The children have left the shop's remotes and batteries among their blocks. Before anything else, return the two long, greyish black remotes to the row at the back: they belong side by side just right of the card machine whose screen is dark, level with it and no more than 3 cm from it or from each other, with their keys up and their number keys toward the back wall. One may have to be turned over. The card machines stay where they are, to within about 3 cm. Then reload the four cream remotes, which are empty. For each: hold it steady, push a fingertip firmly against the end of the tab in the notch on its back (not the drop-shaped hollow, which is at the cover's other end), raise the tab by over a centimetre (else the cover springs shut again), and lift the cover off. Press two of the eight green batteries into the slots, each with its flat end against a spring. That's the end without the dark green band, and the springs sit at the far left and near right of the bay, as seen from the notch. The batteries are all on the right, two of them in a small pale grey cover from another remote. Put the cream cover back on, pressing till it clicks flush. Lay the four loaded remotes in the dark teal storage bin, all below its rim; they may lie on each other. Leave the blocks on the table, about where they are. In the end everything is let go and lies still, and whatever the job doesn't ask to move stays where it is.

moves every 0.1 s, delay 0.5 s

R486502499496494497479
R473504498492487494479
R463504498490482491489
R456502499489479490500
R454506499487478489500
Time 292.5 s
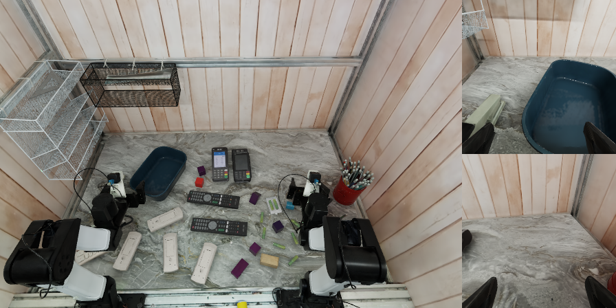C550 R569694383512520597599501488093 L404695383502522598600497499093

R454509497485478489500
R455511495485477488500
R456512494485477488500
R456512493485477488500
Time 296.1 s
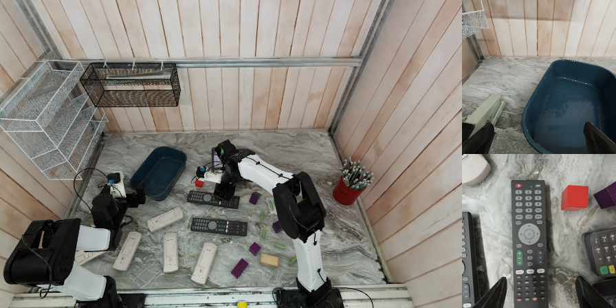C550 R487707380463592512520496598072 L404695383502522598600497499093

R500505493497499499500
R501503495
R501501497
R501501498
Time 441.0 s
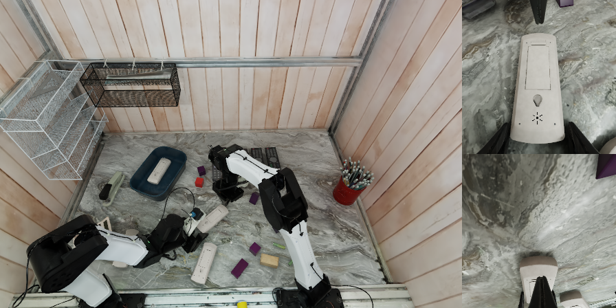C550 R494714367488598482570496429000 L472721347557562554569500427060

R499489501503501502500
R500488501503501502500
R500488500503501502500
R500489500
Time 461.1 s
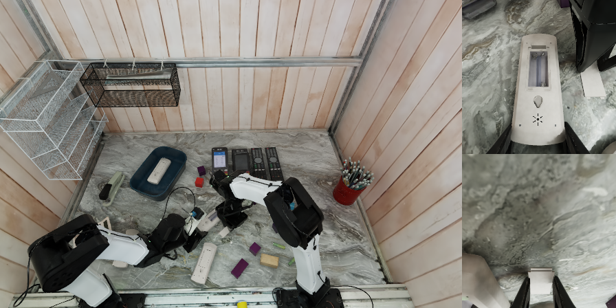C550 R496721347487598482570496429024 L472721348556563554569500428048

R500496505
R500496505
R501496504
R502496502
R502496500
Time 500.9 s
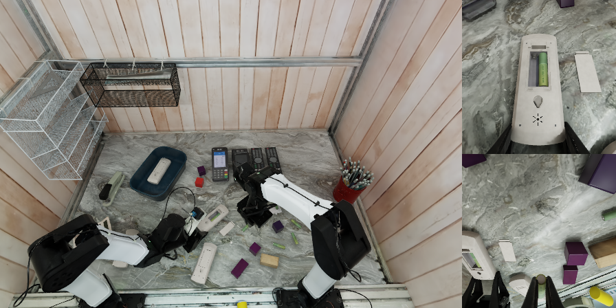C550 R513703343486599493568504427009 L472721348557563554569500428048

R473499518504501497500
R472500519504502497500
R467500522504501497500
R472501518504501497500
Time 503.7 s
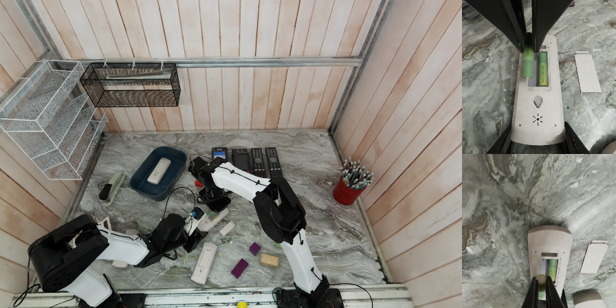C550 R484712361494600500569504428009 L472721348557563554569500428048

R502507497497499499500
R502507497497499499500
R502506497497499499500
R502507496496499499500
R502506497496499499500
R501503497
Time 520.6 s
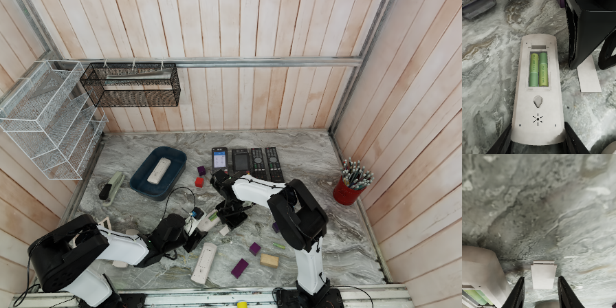C550 R496721348484598487569502428035 L472721348557563554569500428048

R502506498
R503506498
R503506498
R502505498
R502505498
R502505498
R502505498
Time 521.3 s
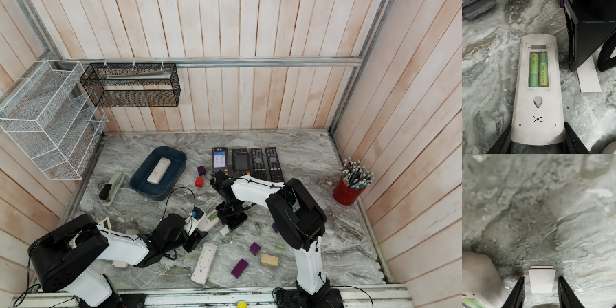C550 R496722348485598486569500428035 L472721348557563554569500428048

R502505498
R502505498
R503505499499501499495
R503505499499501499495
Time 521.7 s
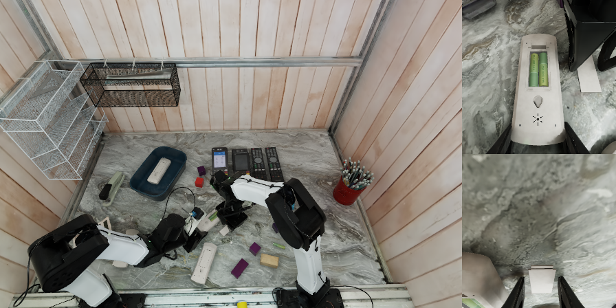C550 R496722348485598486569500428035 L472721348557563554569500428048

R502505499499500499492
R502505498499500499492
R502505498499500499492
R502505498499500499492
R502505498499500499493
R502505498499500499495
R502505498499500499495
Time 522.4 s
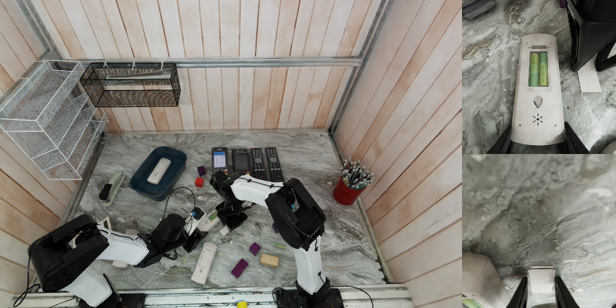C550 R496722348485598485569500428027 L472721348557563554569500428048

R502484498499500499506
R502462498
R500458500
R496457504
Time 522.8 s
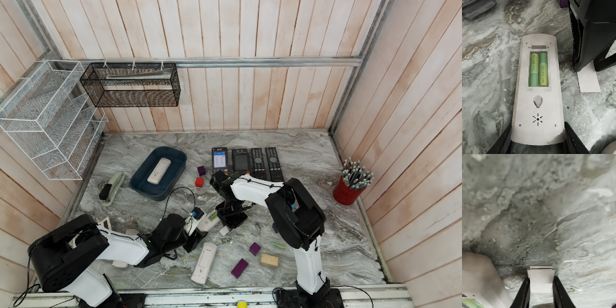C550 R496722348485598485569500428024 L472721348557563554569500428048

R489466510503500503500
R484473514504500504500
R478479520505500505500
R476484520504500505500
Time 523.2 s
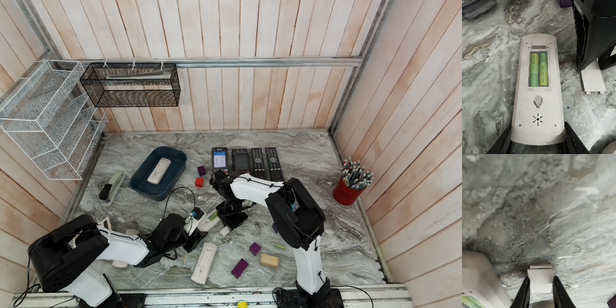C550 R496719347487598483569497428024 L472721348557563554569500428048

R477486517504500504500
R480484514504500504500
R482483511504500504500
R484482509504500504500
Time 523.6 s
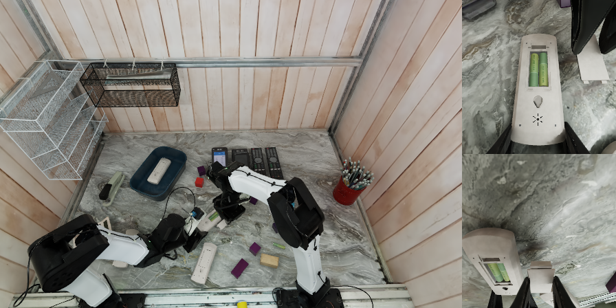C550 R493713351486598485569499428024 L472721348557563554569500428048

R487484508503500504500
R489486506502500503500
R491489504
R493491502501500502500
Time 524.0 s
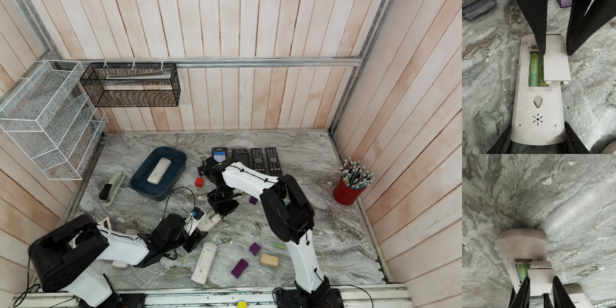C550 R488714357485598487569501428024 L472721348557563554569500428048

R493492501500500501500
R493490501
R493490501
R494490500
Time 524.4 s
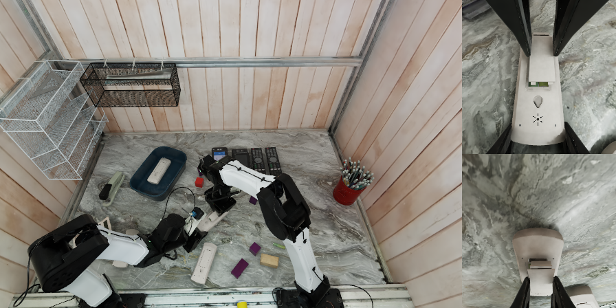C550 R486714359484598488569502428024 L472721348557563554569500428048

R494490500
R494490500
R495490500
R496491499
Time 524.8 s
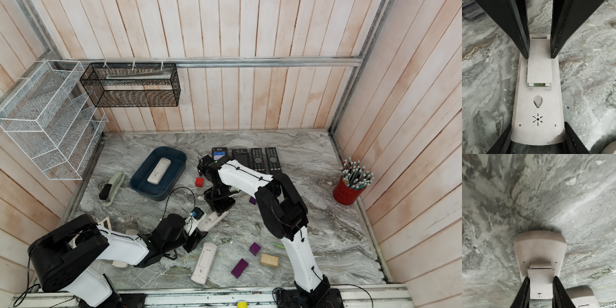C550 R485715359485598487569501428024 L472721348557563554569500428048

R498492500
R498493501
R498493501
R498493501
R499494501
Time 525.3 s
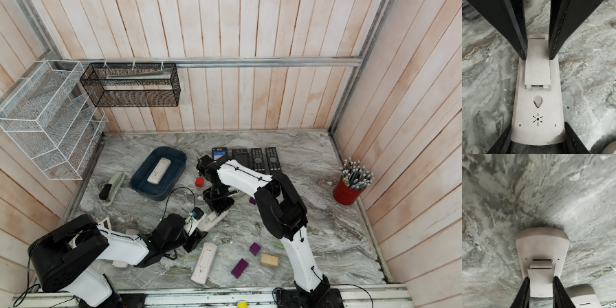C550 R485714359485598487570501428024 L472721348557563554569500428048

R499495501
R499495501
R499495501
R499495501
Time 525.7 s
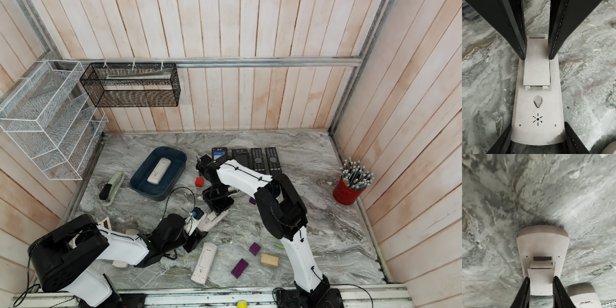C550 R484714359485598487569501428024 L472721348557563554569500428048

R500497501
hold
hold
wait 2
R501508498498500500500
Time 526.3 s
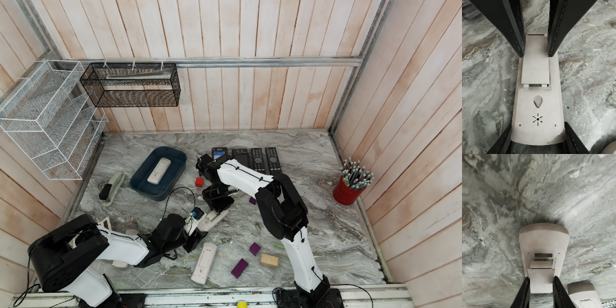C550 R484713359484598488569502428024 L472721348557563554569500428048

R501513496496500499500
R502514495496500499500
R504518494496500497500
R506522494495500496500
R507524494495501496500
R507526494495501495500
R506525494495500495500
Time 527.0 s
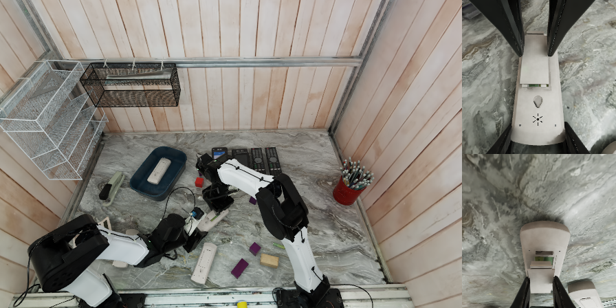C550 R484712359483598487569502428024 L472721348557563554569500428048

R503519497497500497500
R501513499498500499500
R501512499
R502513498
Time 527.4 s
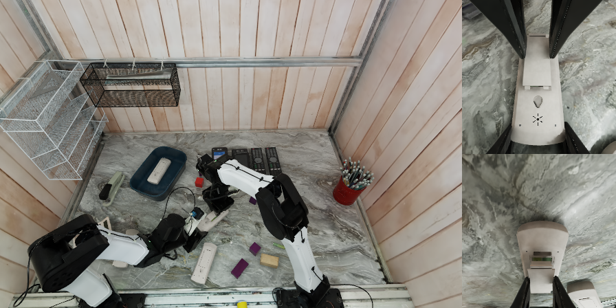C550 R484713358484598486569501428024 L472721348557563554569500428048

R502513498
R502513498
R503513497498500498500
R503513497498500498500
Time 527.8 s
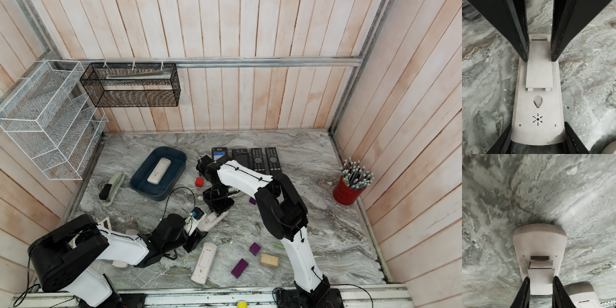C550 R484714358484598486569501428024 L472721348557563554569500428048

R503512498498500498500
R502509499
R502509499
R502508498
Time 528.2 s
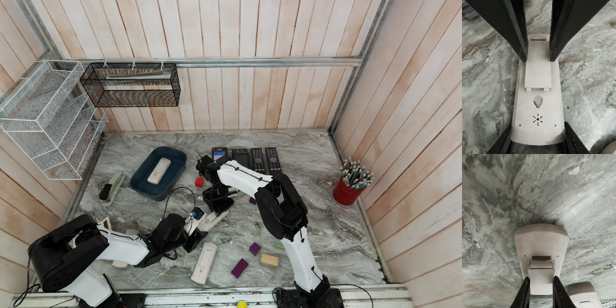C550 R484714358484598486569501428024 L472721348557563554569500428048

R502506497
R502504497
R502504497
R502504497
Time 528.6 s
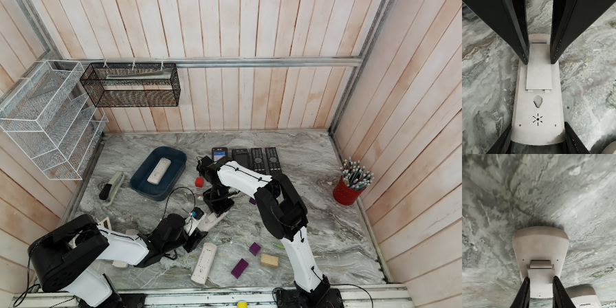C550 R484715358484598486569501428024 L472721348557563554569500428048

R502504497
R502504497
R502504497
R502504497
R502503497
R502503497
R502504497
R502503498498500499514
R502503497498500499508
R502504497
R503504498
R502503498
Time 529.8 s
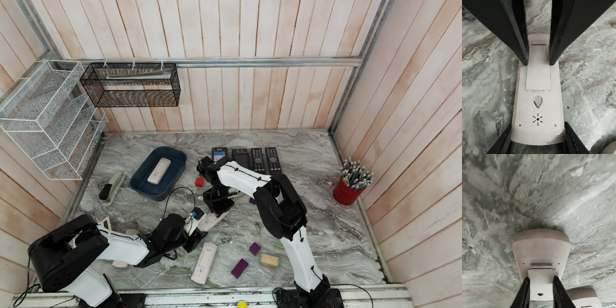C550 R484716358484598485569501428024 L472721348557563554569500428048

R502503498
R502503498
R501489499
R500474500500500500500
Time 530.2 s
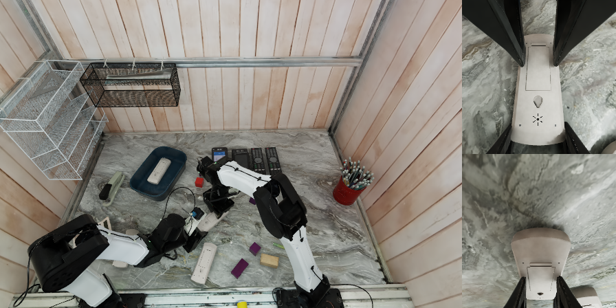C550 R484716358484597485569500428032 L472721348557563554569500428048

R508474497
R515474495
R511486499504500503500
R506497502505500504500
R501502507505500504500
R501505507504499502500
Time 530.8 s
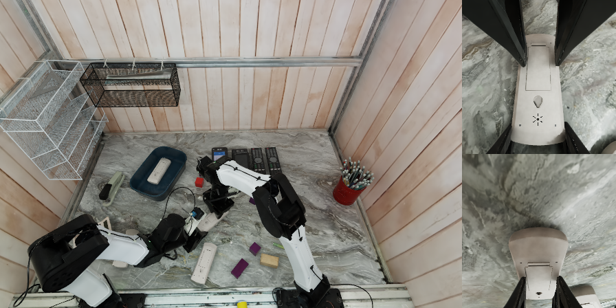C550 R485716357486597482569497428032 L472721348557563554569500428048

R503511505503499499500
R506517503502499496500
R507518503501499496500
R508519503501500495500
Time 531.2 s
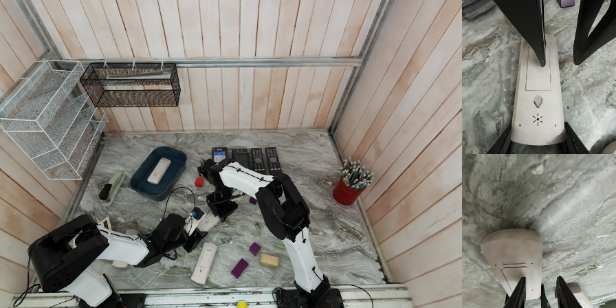C550 R488716354486597480569495428032 L472721348557563554569500428048

R506505505502500497500
R504490506504500498500
R502476508505500500500
R504471511505500500500
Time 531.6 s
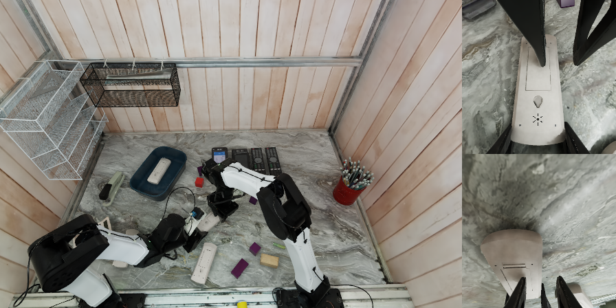C550 R488716354484597480569496428032 L472721348557563554569500428048

R507466514506500501500
R515464523507500502500
R525465530507500503500
R528465532507500503500
R530464533508499503500
R529463531508498502500
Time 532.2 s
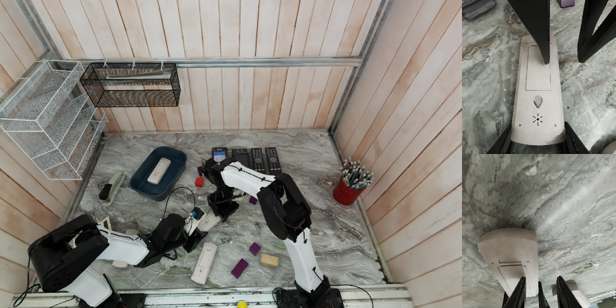C550 R489715354486597479569494428032 L472721348557563554569500428048

R531463531508498502500
R523467525508497502500
R526471524507497501500
R528473525506498501500
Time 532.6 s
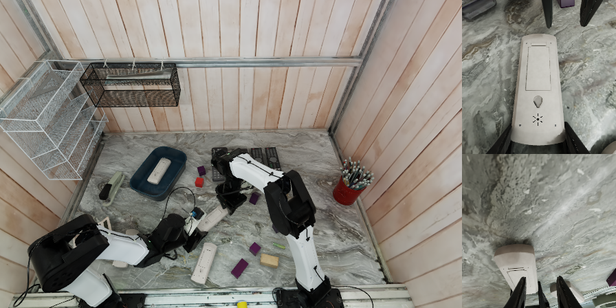C550 R497711360486597479566493425032 L472721348557563554569500428048

R525475524506498501500
R517480518506498501500
R510484512506497501500
R504491509506497501500
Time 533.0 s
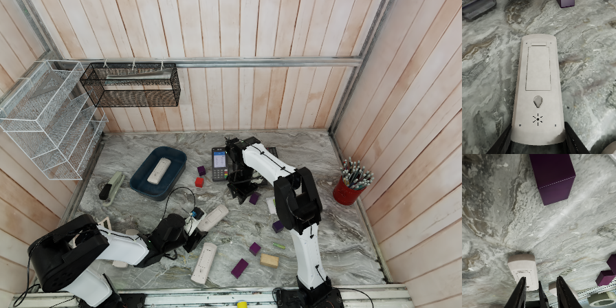C550 R506706368485597481565495424032 L472721348557563554569500428048

R501498509507497501500
R501497509507498501500 L500494500
R501494510507499501500 L500489500
R500488513509499502500 L501484500
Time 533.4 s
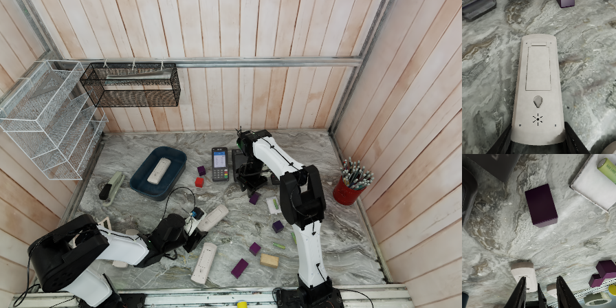C550 R514704373485597481564495424032 L472721348557563554569500428048

R499486512509499502500 L502482502
R499486511508499502500 L504480504503500498500
R500484511508499502500 L506478507504500497500
R500484511507499502500 L507475508505500496500
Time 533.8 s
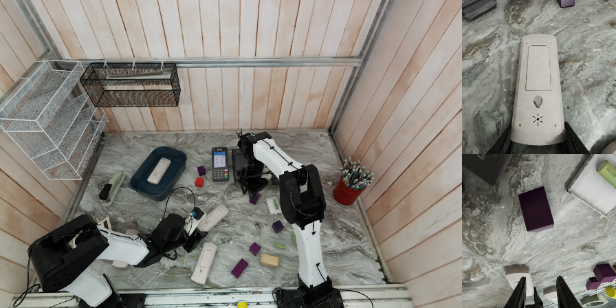C550 R515706372486597479566493425032 L472721348556563553569500428048

R499484509507499502500 L508472509505500496500
R498485507506499501500 L509473510506500495500
R499488504504500501500 L511474511507500494500
R499493503 L512474513507500493500
